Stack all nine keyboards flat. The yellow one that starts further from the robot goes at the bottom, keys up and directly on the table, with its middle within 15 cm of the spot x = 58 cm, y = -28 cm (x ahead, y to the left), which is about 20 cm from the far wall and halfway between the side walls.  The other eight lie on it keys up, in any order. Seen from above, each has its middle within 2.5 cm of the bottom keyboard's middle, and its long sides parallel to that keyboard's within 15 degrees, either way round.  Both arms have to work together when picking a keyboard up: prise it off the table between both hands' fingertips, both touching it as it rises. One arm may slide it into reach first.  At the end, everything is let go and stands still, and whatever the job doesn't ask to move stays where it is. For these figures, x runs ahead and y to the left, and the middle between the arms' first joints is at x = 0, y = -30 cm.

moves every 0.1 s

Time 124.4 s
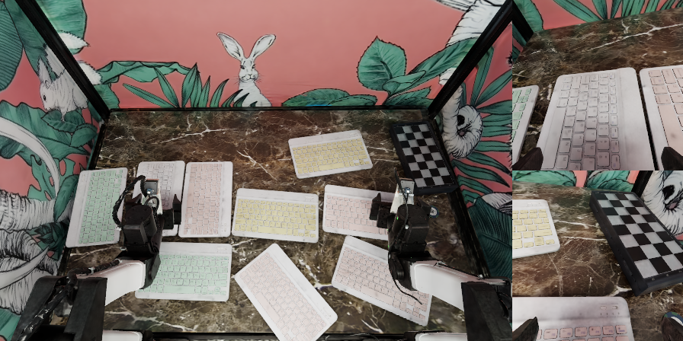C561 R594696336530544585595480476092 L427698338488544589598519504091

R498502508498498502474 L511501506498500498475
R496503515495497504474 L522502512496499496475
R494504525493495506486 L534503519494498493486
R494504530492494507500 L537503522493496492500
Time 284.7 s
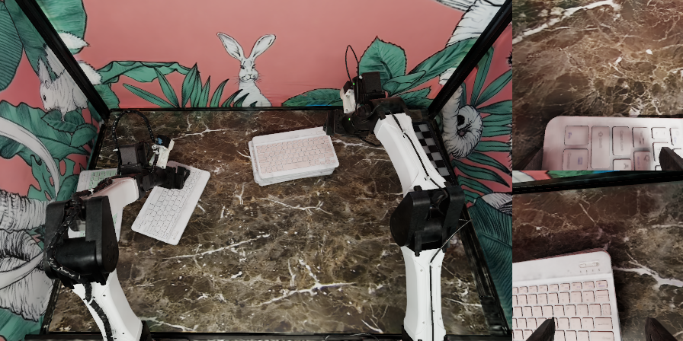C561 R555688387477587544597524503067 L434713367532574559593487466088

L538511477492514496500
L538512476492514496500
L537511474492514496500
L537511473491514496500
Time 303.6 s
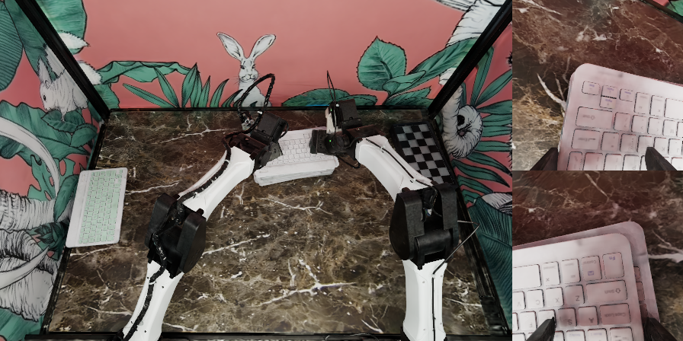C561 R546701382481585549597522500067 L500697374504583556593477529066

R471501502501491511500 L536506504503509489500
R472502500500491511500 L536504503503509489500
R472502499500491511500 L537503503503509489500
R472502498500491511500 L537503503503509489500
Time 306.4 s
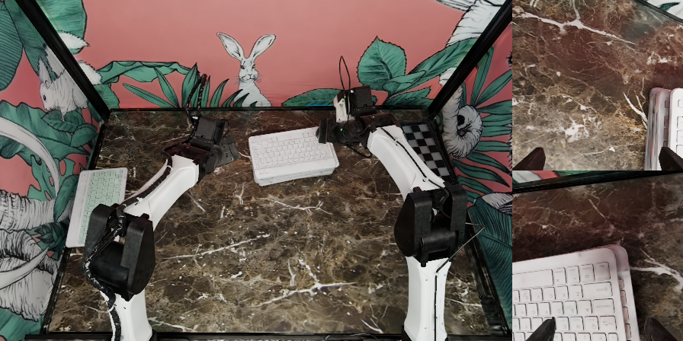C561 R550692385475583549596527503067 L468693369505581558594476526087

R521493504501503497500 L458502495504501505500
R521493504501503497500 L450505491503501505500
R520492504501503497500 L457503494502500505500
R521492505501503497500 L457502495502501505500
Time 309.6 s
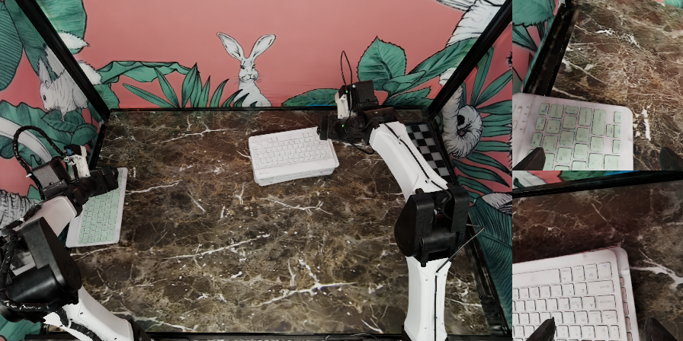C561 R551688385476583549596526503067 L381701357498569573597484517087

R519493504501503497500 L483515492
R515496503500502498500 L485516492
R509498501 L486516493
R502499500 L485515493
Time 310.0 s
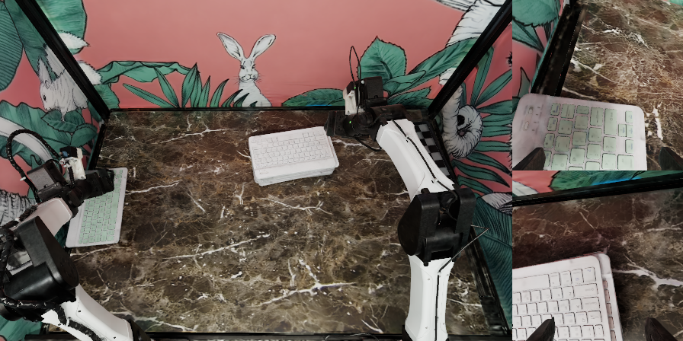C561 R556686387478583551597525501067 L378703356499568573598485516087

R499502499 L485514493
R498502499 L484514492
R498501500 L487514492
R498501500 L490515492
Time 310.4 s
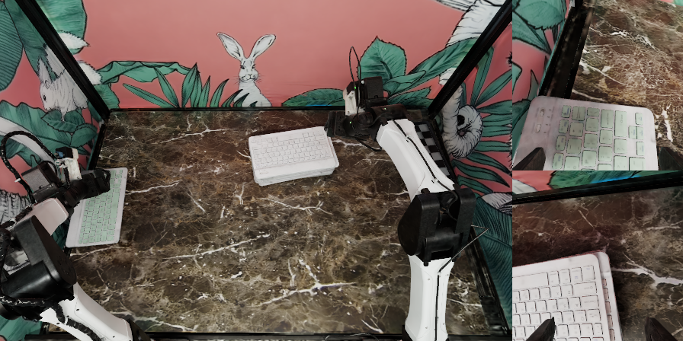C561 R556686386478584550597524501067 L376703356498567574598485516087

R498501501 L493515493
L494514493
L494514493
R500503500 L494513493
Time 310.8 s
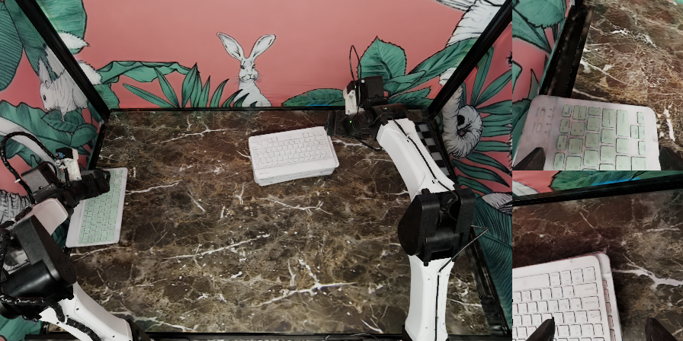C561 R556685387478583551597525501067 L375704356498568573598486516087

R500504500 L495512494
R500504500 L497508495
R499504500 L499504497
R500503500 L500502498
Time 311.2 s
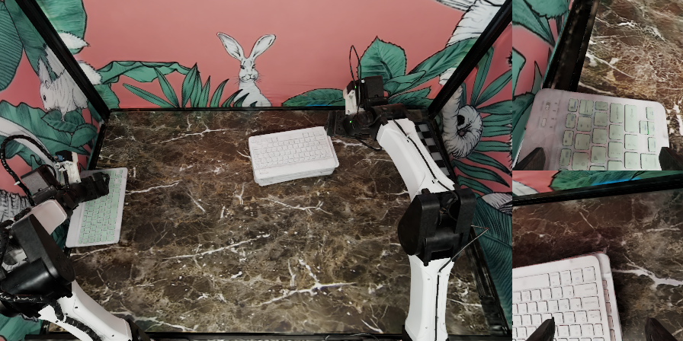C561 R556685387478584551597525501067 L374706355498569572598486516087

R500503500 L500502498
L500502498
L501502498
L501502498
L501502499
L501502499
L501502499
L501502499
L501502499
L501502499
L501501499
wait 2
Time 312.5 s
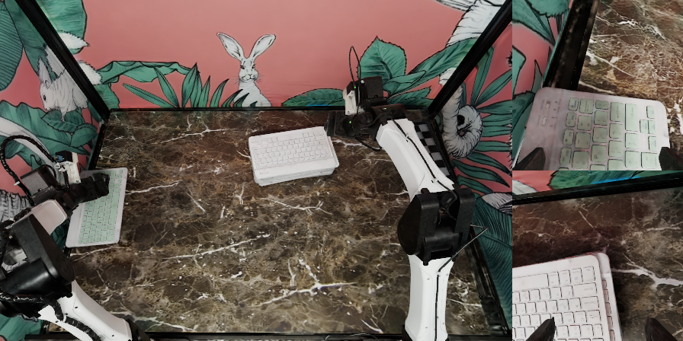C561 R556686387478584550597524501067 L374706355498569572598486516087

L500505499
L499509500
L499512500
L499514500
L499511500
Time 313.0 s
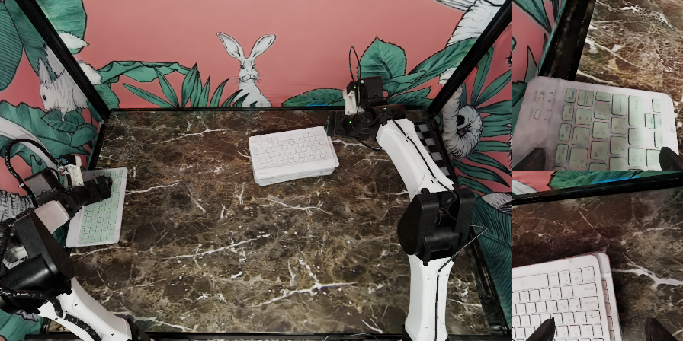C561 R556686387478584550597524501067 L375711354500571570597484516087

L498509501
L499508500501499501500
L501512496498499499500
L503516493496499497500
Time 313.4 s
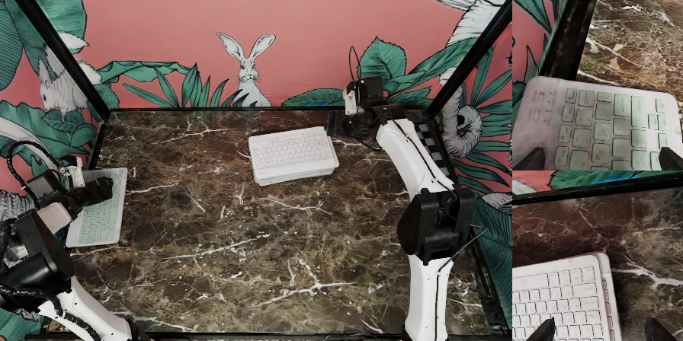C561 R556686387478584550597524501067 L374711354499570572598485516087

L505520490494499496500
L506524488493499495500
L508527485491498494500
L512527485491499494500
L516527485491501494500
L522526486490503494500
L528524487490504493500
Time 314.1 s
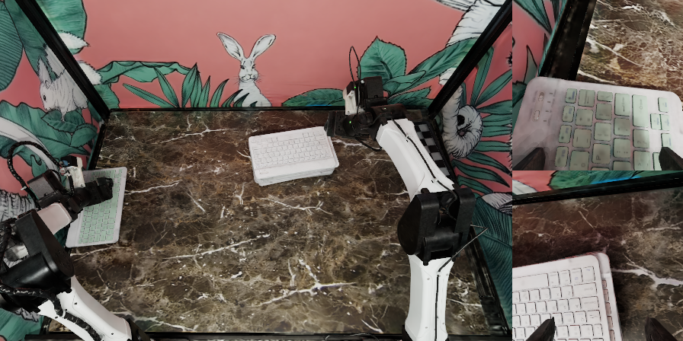C561 R556686387478584550597524501067 L374712354498570572598486516087

L536521488490507493500
L544518490490510492500
L555519489489513490500
L562518488488516488500
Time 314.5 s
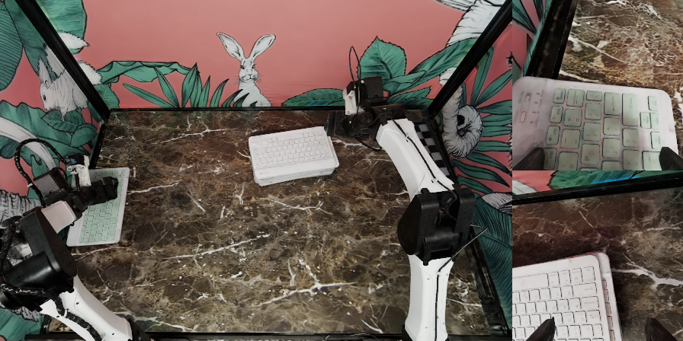C561 R556686387478584550597524501067 L379712355501571571599488510088

L563517485488515488500
L566516483488515489500
L567516481488515489500
L568516480488514489500
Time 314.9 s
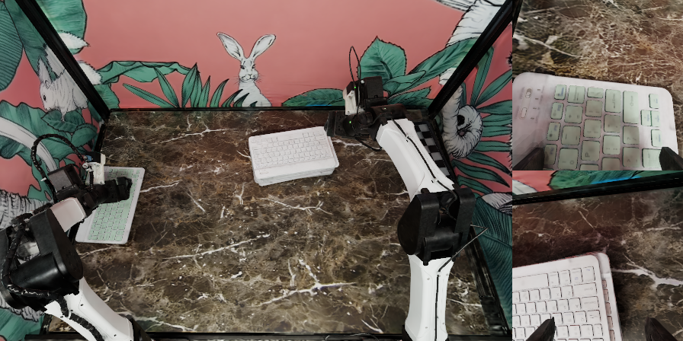C561 R556686387478584550597524501067 L391712355509573568599487500088

L566516479489512490500
L564516478490511490500
L561516477490510491500
L559516477490509491500
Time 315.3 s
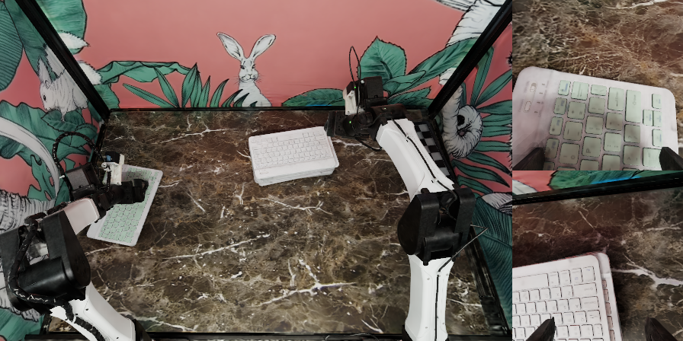C561 R556686387478584550597524501067 L403712354516573566599487491088

L558516476490509491500
L558516476490509492500
L558516474489509492500
L556516473489509493500
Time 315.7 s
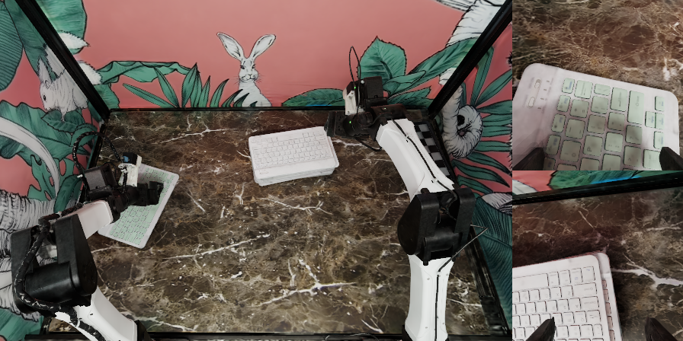C561 R556686387478584550597524501067 L416712353521573565598487483088

L555516472489508493500
L553516471489508493500
L552516470489508493500
L551515469489508494500
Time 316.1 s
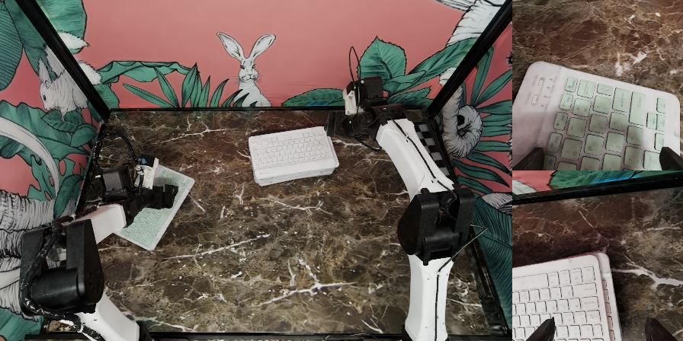C561 R556686387478584550597524501067 L427712351526573563596486476088

L551515468489508494500
L551515467489508495500
L549515466489508495500
L547515466489508495500
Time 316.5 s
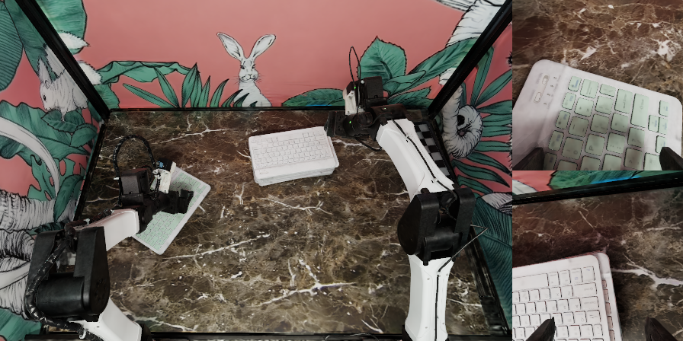C561 R556686387478584550597524501067 L439712347531573561594486469088

L546515465489508496500
L545515465489508496500
L545515464488508496500
L543515463488507497500
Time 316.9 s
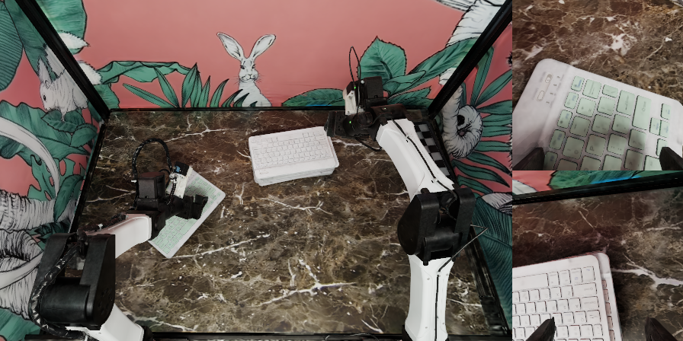C561 R556686387478584550597524501067 L451712344535573558592486462088

L540516463488507497500
L538516462488507497500
L524510471491504498500
L512505478492501499500
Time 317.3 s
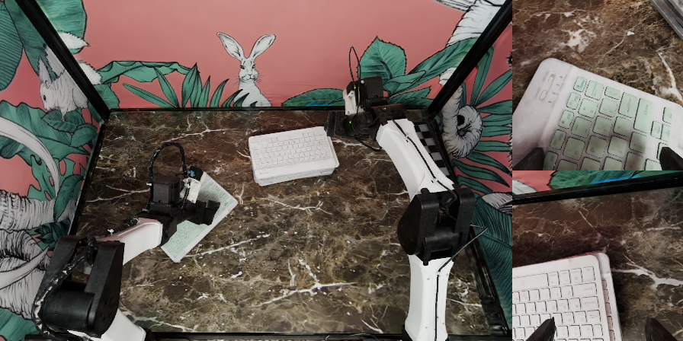C561 R556686387478584550597524501067 L459712340538573556589486458088

L504502484493500500500
L501499488495499500500
L500497491496499501500
L499494494497499501500
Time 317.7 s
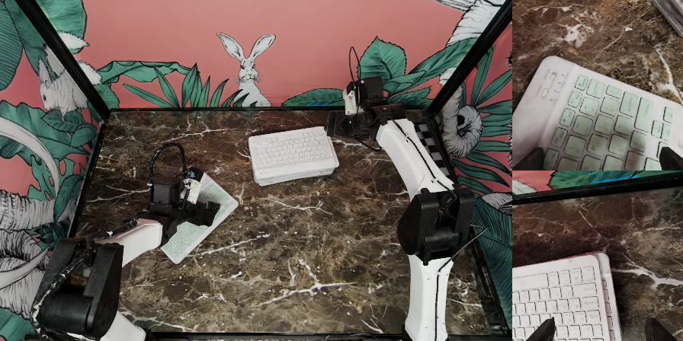C561 R556686387478584550597524501067 L459712339538575555590485458088

L498492496498499501500
L498490499500498501500
L498488502
L499487503
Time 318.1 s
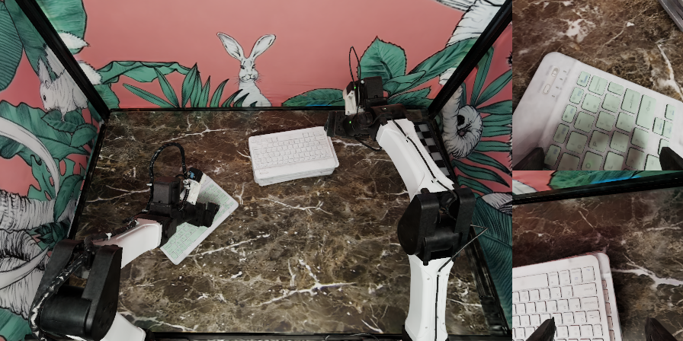C561 R556686387478584550597524501067 L459712338537576554590485459088

L499487504
L500487504
L500487504503499500500
L500487504503499500500
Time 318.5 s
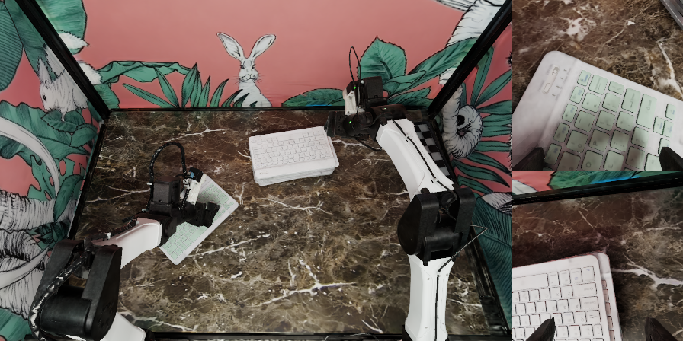C561 R556686387478584550597524501067 L458711338537576553590485460088

L500487504503499500500
L501488504503499500500
L501490505503500500500
L501494504
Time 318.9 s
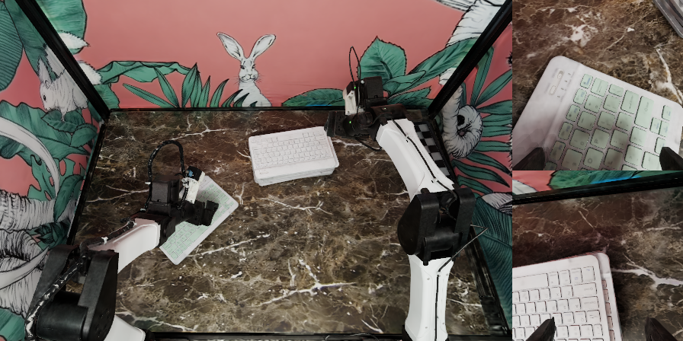C561 R556686387478584550597524501067 L458709338536576555591486460088

L501496503
L501498502
L500499501
L500499501
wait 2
R491495496501499500500 L497496498500496499500
R482489493501497500500 L494493496500493499500
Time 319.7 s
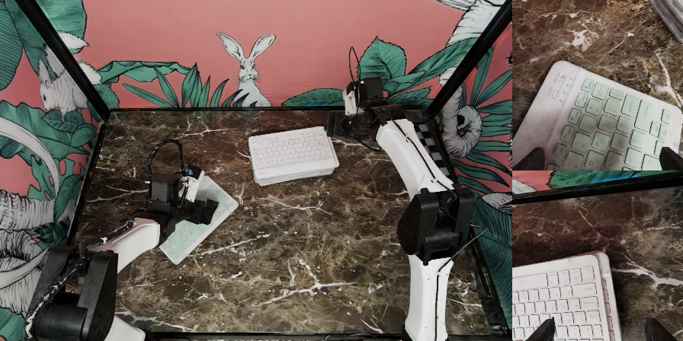C561 R555687386478584550597524501067 L458707339535575556591486461088

R470488488501494500500 L490493491498487498478
R459484484502492500500 L487499485496484498478
R461483484503492501500 L486507482494484498488
R461482483503492501500 L486512480492483498500
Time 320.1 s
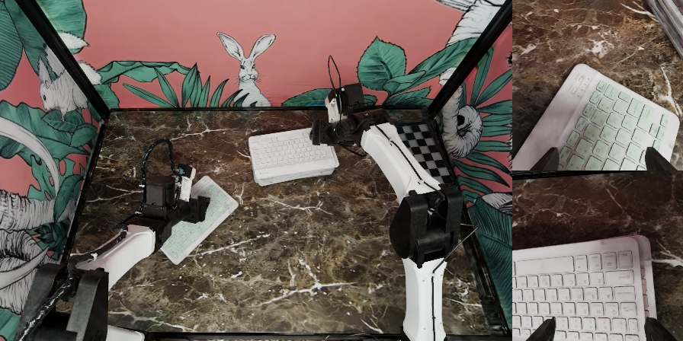C561 R543690381475586545597524508067 L454703338529573562595484474066

R463476485506493502500 L486512480492482498500
R463472487507493502500 L486511480493482497500
R460473486507493502500 L485510480493481497500
R457474487507492502500 L484510480493480497500
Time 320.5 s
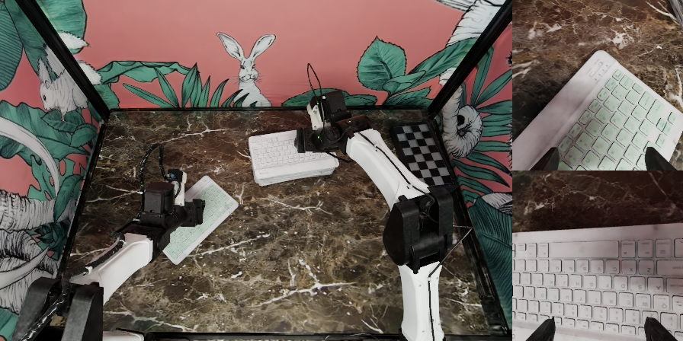C561 R531691376471585543596524517067 L451703334521575563598480491066

R460478487507493502500 L485511481493481498500
R461480486506493502500 L484512480493481498500
R461480486506493503500 L483513479493480498500
R462479487507493503500 L483513479493480498500
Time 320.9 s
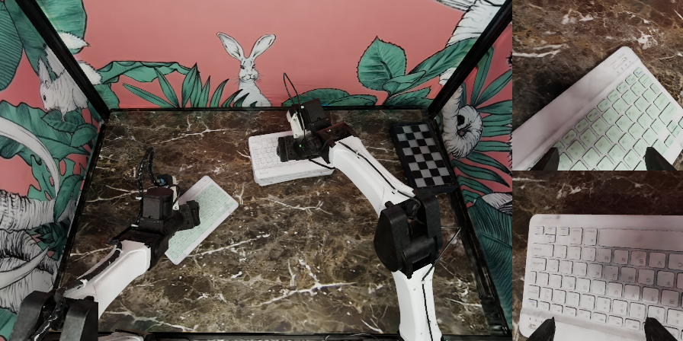C561 R518692371467585541594524526067 L447703331512576564597477509066

R460481487506493503500 L483513479493480498500
R459483486506492503500 L483512479493480498500
R460483488506493503500 L483513478492480498500
R459487488506493503500 L483514477492480498500
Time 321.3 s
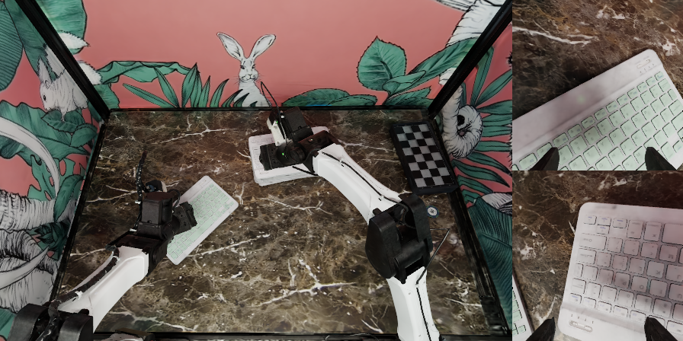C561 R506692366462583540591525535067 L443703327503577563593474527066

R459492488505493502500 L482514477492480498500
R459496488504493502500 L482515476492480499500
R458501488503493502500 L482515476492480499500
R458503489503493502500 L482515476492480499500
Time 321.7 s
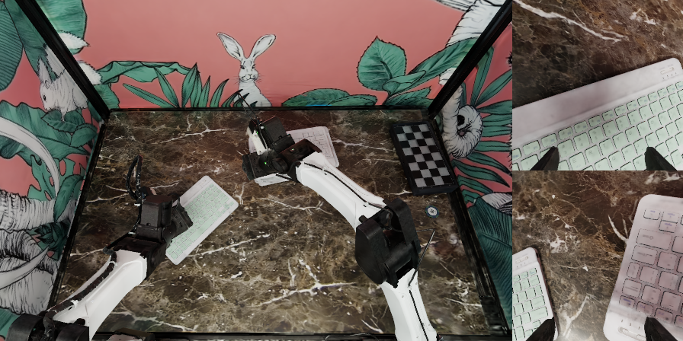C561 R493694360458583538587525543067 L439703324494580560585472544066

R458502490503493502500 L482515475492480499500
R458502491504493502500 L481514475492480499500
R457502491504493503500 L481514475492480499500
R457504490504493502500 L481515475492480499500
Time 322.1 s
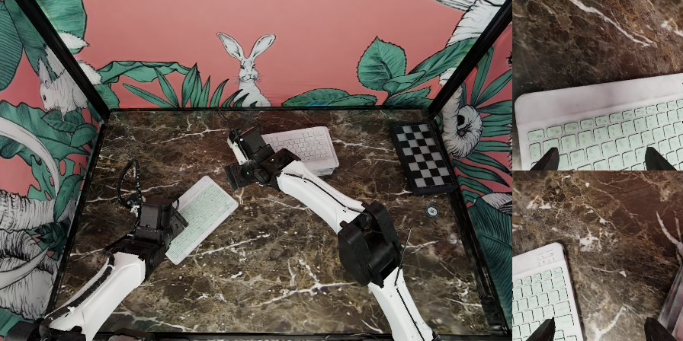C561 R480699355455582535583525550067 L435703320487582556575471559066

R460505491504493502500 L481514475492481500500
R465505492503494502500 L483514477492483500500
R472503494503495502500 L484513479493485501500
R477501497503496502500 L485512481493487501500
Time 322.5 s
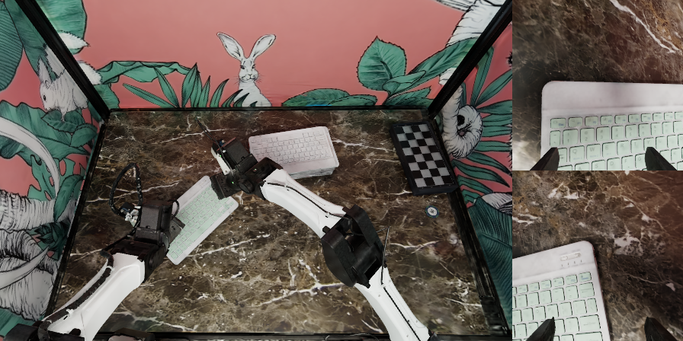C561 R471704351453582532580524555067 L432705317482584551566472570066

R481498499503497502500 L486510483494490502500
R484497500503497503500 L488509485494492502500
R487497501503498503500 L489508487495493502500
R488498501503498502500 L490508488495494502500
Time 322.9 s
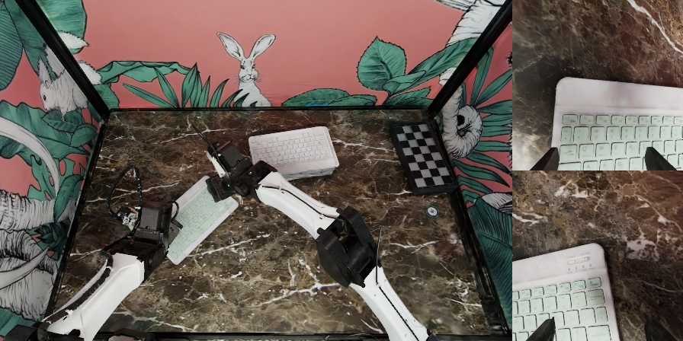C561 R468706351452582532579525557067 L431705315480585549561472574066

R489500500503498502500 L490508489496494502500
R489502499502498501500 L490507489496495503500
R489501499502498502500 L490507489496495503500
R490500499502498502500 L490507489496495503500
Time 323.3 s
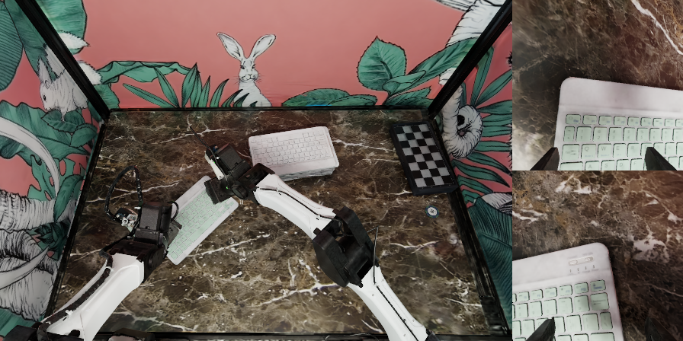C561 R466708350451582531578524558067 L431705315479585548559472575066

R491497501503498502500 L491508490495496503500
R493495501503498502500 L491508490495497503500
R494496500 L492508490495497503500
R494497499 L492507491496497503500
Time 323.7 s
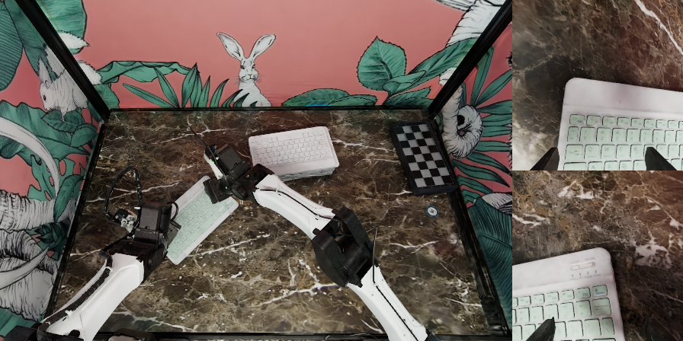C561 R465708351450580532578525558067 L430705314477585547558473577066

R495498499 L493507492496498502500
R496498499 L495507493497499502500
R498498499 L497506494497499501500
R499498500 L499506495
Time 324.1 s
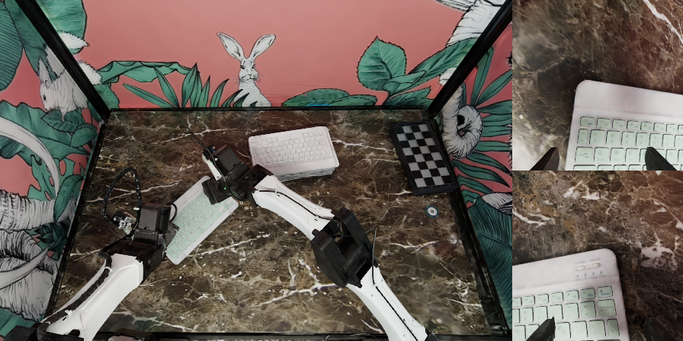C561 R464708350450580532577524559067 L428706313475586545557476578066

L500504497
L501503499
hold
hold
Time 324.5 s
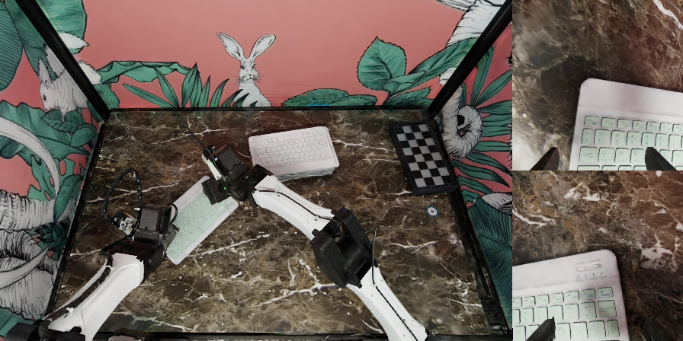C561 R464708351449580533577524560067 L428707312475586544557477579066

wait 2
R501504501 L499504500
R501508501 L498509499
R501512500 L498511500
R502516500 L499509503
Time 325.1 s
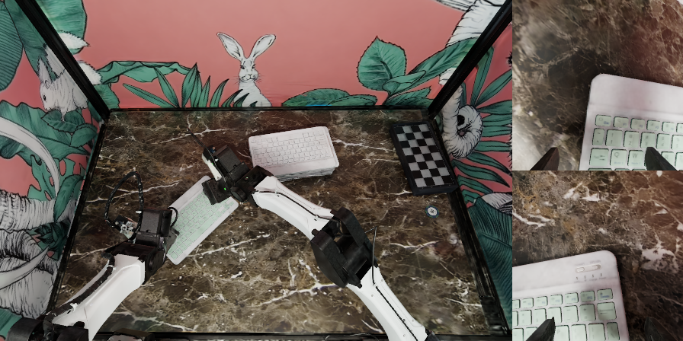C561 R464709351449579533576524560067 L428711310474587541557479579066

R503518499499500499500 L500506506503501499500
R503519499498500498500 L500504507504501499500
R505520497497500497500 L501504505502501499500
R506521496496501496500 L501504504
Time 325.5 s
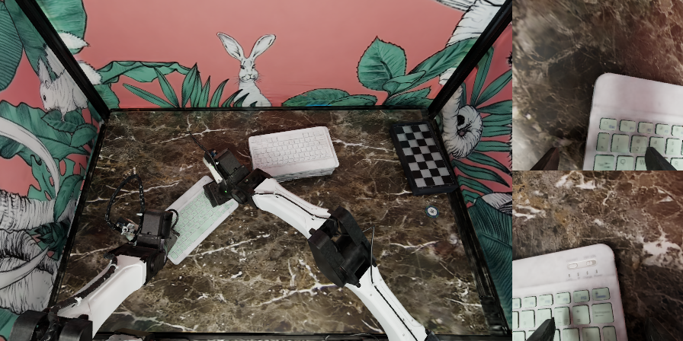C561 R465712350450580532577524560067 L427713310474587542557479580066

R507519495496501496500 L502505501500502498500
R509523493494501495500 L503506498499502498500
R510527490493501494500 L504508494497502497500
R512531489492501493500 L504510491495502497500
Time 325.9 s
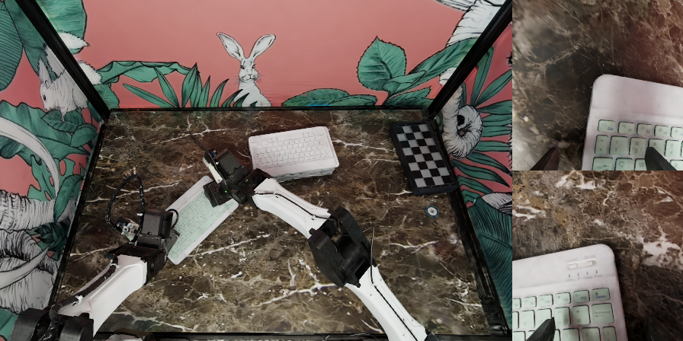C561 R465712350450580532577524560067 L427713310474587542557478579066

R514535487491501492500 L504510491495502497500
R516539485490501491500 L504510492495502497500
R511539480490501491500 L509510497496502496500
R506539475490501491500 L513509502496503496500
R501537470489498493500 L516506507499503494500
R495534465488496495500 L518503510502504493500
R493532462487494497500 L520500512504504491500
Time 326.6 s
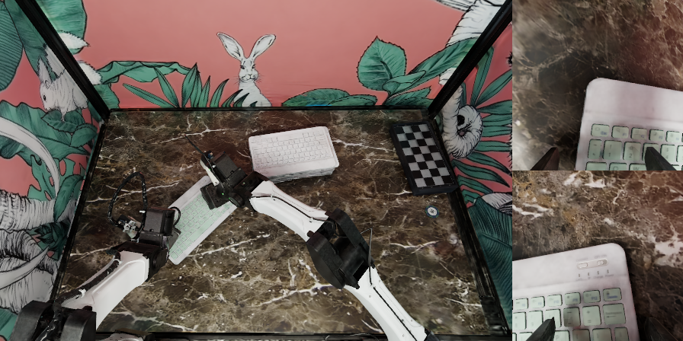C561 R462712348450580533576523561067 L428713312473586543557479579066

R492530461486493498500 L522497516505505490500
R492528462486493499500 L522495517506505490500
R491526461485493499500 L522492519507505490500
R487513466488492502500 L521487523509505490500
R483502470491492504500 L520483526511505491500
R482499471491492505500 L520481527511505491500
R480489472492492506500 L519474528512504491500
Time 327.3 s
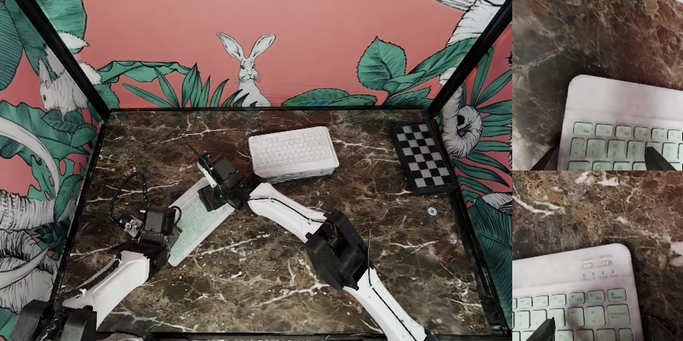C561 R461712347449580532575524562067 L429713313475586544557477579066

R479479474493492507500 L519466529513504492500
R479469473493492506500 L519456528513504492500
R479459474494492507500 L518447529513504492500
R478462475494492507500 L518452529514504492500
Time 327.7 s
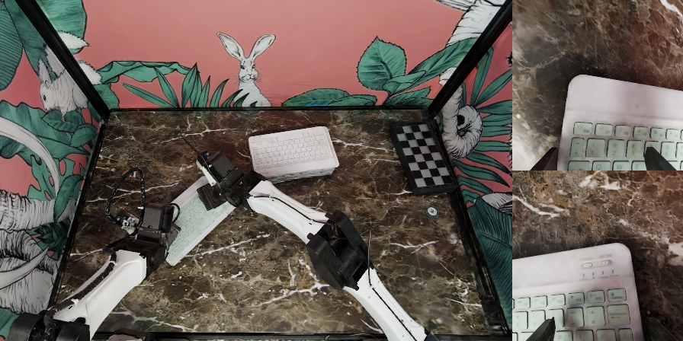C561 R461709347449580531575524562067 L429708313475587543557478579066

R479469475494492507500 L519462529514504492500
R480474474494492507500 L519472528514504492500
R480478474495492507500 L519474529513504492500
R479479474495492508500 L519474529513504492500
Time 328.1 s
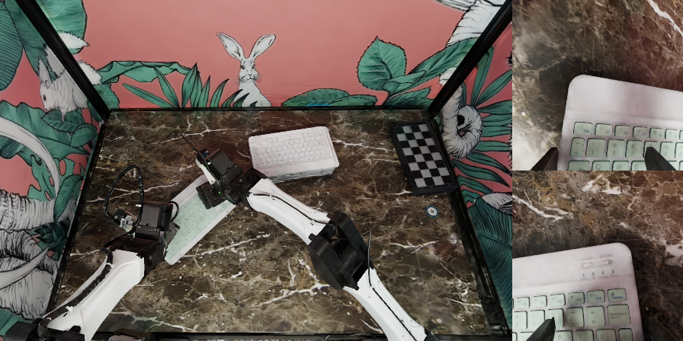C561 R461707347450581530575524561067 L429706313474587542557478579066

R479479475495493508500 L519474529514504492500
R479479476495493508500 L519476528514504492500
R479479476495493508500 L519477528514504491500
R479479476496493508500 L519477528514504491500
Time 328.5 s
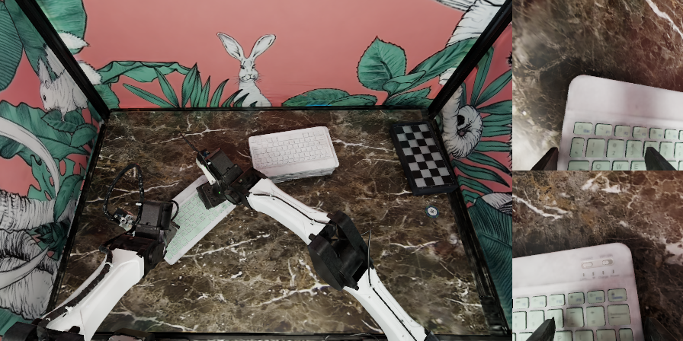C561 R461708347450581530575524561067 L429705313474587542557479579066

R482468477496493508500 L521467529514505491500
R485457477496494508500 L524457529514505491500
R491450477496495509500 L530451531514507491500
R495441479497496510500 L536450532515508491500
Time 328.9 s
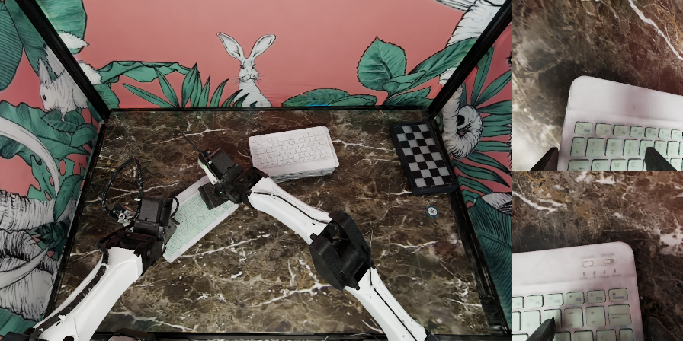C561 R464706346452583529577524560067 L430699314475587543559478578066

R499438479497497511500 L541455532514509490500
R500442477497497512500 L545459531514510490500
R501451475496497512500 L548462532514510489500
R501457474496497512500 L550464533514510489500
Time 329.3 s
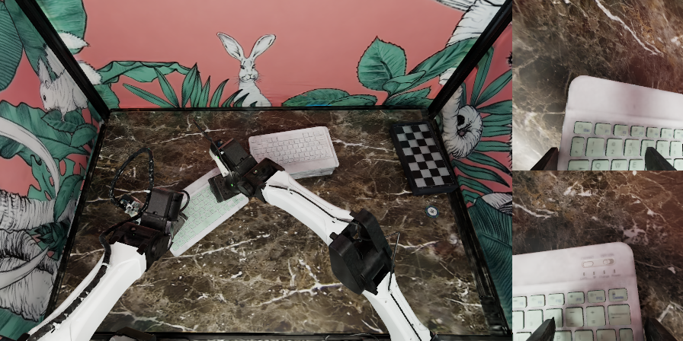C561 R473697347454583532580524555067 L437692316478586546564477573066

R501459476497497513500 L553465535514510488500
R501459478497497514500 L557466537514511487500
R504458480498498514500 L562466540515512486500
R505456482499498515500 L567465541515513486500
